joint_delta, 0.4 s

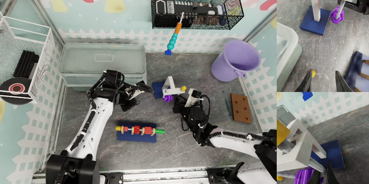R joints 39 104 35 51 23 35, 389 -77 94, 93 24 -28, 10 -90 -43, 9. L joints -11 97 71 -41 35 50, 361 143 126, 22 -62 -76, -92 -38 4, 36. Camera 127 179 750, 40 -8 -91, -4 -100 7

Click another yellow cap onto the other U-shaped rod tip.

R500500500500500500491 L574477414576539553501
